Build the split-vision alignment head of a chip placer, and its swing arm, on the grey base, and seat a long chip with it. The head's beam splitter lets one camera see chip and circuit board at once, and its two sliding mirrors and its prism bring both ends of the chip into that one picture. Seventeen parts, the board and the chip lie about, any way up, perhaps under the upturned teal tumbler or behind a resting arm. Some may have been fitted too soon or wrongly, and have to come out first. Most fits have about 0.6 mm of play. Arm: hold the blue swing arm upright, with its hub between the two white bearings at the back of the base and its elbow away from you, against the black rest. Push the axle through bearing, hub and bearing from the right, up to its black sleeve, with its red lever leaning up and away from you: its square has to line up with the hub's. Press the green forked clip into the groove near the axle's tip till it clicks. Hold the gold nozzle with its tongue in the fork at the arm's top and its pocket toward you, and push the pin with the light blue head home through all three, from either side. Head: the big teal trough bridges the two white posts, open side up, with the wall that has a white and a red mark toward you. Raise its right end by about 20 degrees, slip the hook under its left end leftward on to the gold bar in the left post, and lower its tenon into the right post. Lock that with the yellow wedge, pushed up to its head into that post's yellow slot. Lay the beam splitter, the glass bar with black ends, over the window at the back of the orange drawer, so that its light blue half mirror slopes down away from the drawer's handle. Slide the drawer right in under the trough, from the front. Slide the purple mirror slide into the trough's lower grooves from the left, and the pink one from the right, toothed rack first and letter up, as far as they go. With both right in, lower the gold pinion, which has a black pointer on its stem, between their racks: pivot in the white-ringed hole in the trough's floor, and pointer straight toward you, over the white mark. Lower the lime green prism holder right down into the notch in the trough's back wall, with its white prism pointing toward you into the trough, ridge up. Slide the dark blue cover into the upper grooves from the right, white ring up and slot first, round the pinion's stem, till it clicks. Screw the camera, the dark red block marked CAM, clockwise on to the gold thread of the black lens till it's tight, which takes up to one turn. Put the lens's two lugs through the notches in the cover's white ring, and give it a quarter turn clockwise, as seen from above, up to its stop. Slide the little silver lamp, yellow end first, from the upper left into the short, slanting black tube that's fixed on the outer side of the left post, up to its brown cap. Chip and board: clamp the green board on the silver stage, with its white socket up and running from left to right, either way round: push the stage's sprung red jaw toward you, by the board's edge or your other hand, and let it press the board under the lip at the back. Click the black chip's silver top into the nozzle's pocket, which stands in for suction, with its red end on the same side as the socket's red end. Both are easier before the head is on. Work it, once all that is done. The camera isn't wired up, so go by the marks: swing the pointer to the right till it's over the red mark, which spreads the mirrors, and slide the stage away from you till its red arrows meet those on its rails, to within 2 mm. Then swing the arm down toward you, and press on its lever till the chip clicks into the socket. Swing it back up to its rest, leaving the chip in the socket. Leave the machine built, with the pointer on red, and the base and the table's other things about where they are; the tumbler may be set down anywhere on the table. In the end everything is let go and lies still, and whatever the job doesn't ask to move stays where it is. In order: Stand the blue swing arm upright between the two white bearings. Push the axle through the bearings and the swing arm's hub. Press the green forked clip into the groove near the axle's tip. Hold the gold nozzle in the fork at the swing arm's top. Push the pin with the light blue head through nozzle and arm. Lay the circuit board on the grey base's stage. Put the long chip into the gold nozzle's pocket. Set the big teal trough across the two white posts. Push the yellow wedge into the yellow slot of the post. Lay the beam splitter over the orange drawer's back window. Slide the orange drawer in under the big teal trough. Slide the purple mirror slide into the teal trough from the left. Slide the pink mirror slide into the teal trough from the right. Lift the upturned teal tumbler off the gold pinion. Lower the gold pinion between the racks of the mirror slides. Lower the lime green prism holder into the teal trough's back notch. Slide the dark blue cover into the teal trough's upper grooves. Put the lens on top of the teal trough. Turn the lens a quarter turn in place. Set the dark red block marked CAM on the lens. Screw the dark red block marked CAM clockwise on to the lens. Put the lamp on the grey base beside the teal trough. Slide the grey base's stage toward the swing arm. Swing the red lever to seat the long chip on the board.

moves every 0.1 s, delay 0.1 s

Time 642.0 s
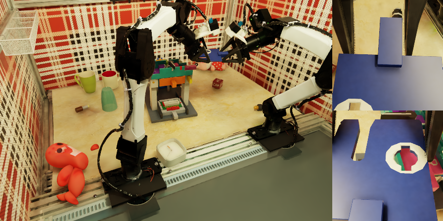C535 R557590469411546503494480598050 L542587467573566517502523403081

R506491500 L480512509498492508490
R504491500 L485513506498494508490
R502493500 L490512504499495507490
R502493501 L494509504500496506490
R501493502 L496506504500498504490
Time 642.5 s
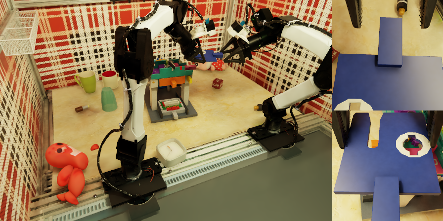C535 R558589469411545503493480598054 L538589469569570520506522403081

R501493502 L499504502
R501494501 L501502501
R501497501 L502501501
L502500501
L502500501
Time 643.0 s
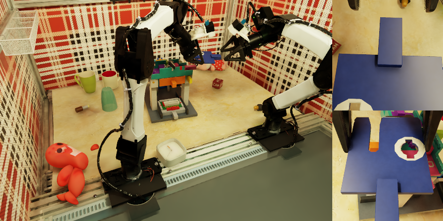C535 R558588469411545504493478597054 L536590470566572521507522403081

L502499500
L502499500
L501499500
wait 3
R496502500
R493503499
R490505501500500501500
R490509503
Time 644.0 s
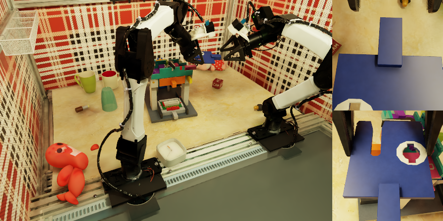C535 R557587469410544503492478597054 L537590470566572521507522403081

R493511505
R493510506499503499500
R493510506
R493510506
R493511506499503498500
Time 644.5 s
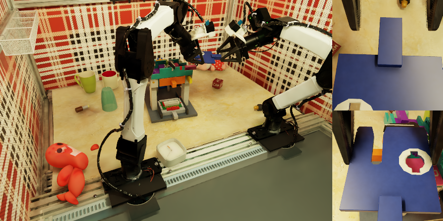C535 R554589469410543501491479597054 L537590470566572520506522403081

R492511506500503499500
R494511506
R496510506500503498500
R498507506500503498500
R499506505
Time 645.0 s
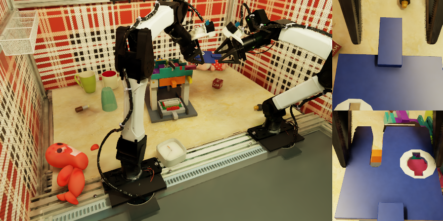C535 R553590469410543501491479597054 L537590470566572521506522403081

R499505504
R499505504
R499505504
R500505503
R500504502
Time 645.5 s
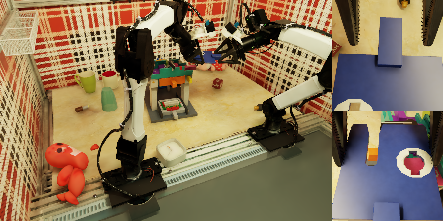C535 R552591470410544503493478597054 L537590470566572521506522403081

R500502500
hold
R500501499500500500460
R500500500500500500460
R500500500500500500464
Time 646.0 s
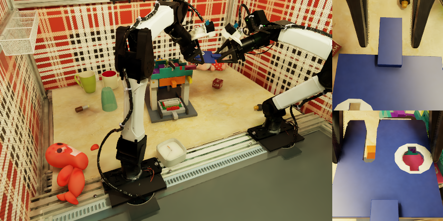C535 R552592470410544503493479597027 L537590470566572521507522403081

R500500500500500500483
R500499500500500501484
R500500500500500500484
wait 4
L500500499500500500514
L500500499500500500511
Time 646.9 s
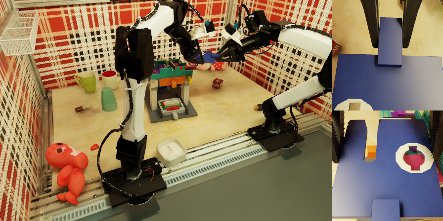C535 R552592470410544503493479598018 L537590470566572521507522403081

L500500499500500500510
hold
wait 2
L496494499
L494489498
L491484496
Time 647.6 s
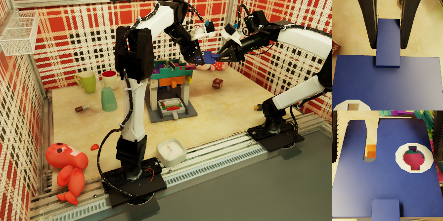C535 R552592471411545503493479598018 L537590470566572520506522403090

L488478496
L486477496
L485479494
R502502509498498500490 L477481492501498499500
R503504519496496499490 L468483490503495498500
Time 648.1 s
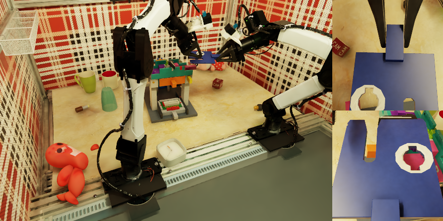C535 R552592471411545503493479598018 L532581469568570523507525403090

R505505525495494499490 L462480488506494496500
R504505526494492498490 L458481487511494495489
R504502520495490500490 L459485490515494493489
R504497515496489501490 L461495494515495494494
R504497515495489502490 L465506501515495494488
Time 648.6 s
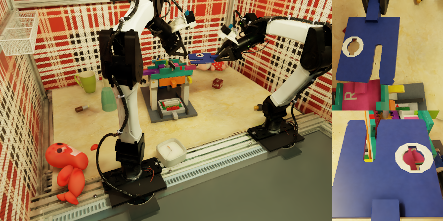C535 R554597484413550497490489599018 L517580465567566533518529406080

R504500516494489501490 L469511507516496494488
R505501516493490501490 L471516508516496494493
R504501512493491501490 L473512509517496494487
R503500507493492502490 L477507509518497495487
R501499502493493502490 L481501508517497496493
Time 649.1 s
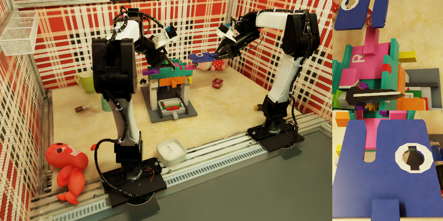C535 R556600494416552487481494598018 L503592466568557546529537412060

R501497501494494503490 L485498507515498497500
R501496500494496503490 L488495506513499497500
R499496497495497503490 L489494504511499498493
R497497494495498503490 L490494503509499498493
R496497493495499503490 L491494502508499499500
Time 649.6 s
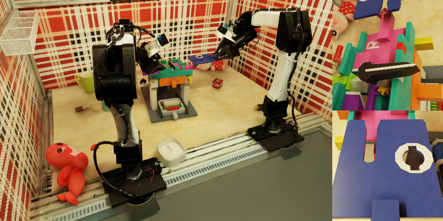C535 R556603497417553481475496597018 L496596468569548555534546418051

R496498494495499503490 L491495501507499499500
R495500494495499503490 L491496500506499499500
R495501492494499503490 L491496500506499499500
R495501492494500503490 L492496500505499499500
R496499493494500503490 L495494500505499500500
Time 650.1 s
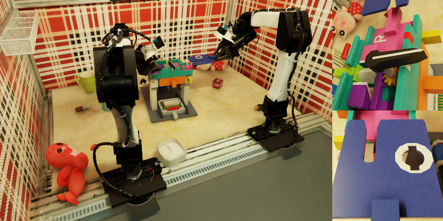C535 R555604497417553481474495597018 L494597468568545558536548420050

R497497494494500503490 L497493499504500500500
R497495494495500503490 L498493499503500500500
R498495493494500503490 L498493499
R498495493494500503490 L498494499
R498496493495500503490 L498494499
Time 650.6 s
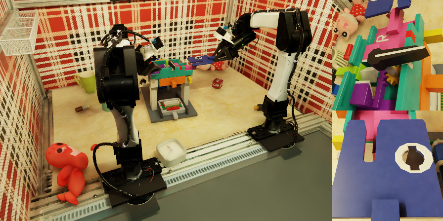C535 R555604497417552481475496597018 L493597468569543558536550421050

R499497494495500502490 L499494499
R500498495496500501490 L499495499
R500499497 L500497500
hold
hold
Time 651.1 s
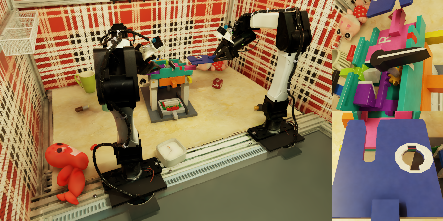C535 R554603495416549478475500597018 L493596468569542559536551422050

hold
hold
R497502500
R494504499
R491506498
R490506500
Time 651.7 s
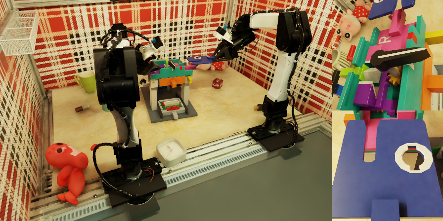C535 R553604494416549476474503597018 L493595468569542559536551422050

R490503501503501500490
R491501503504501500490
R493500503505501500490
R493499503505501500490
R493499503505501500490
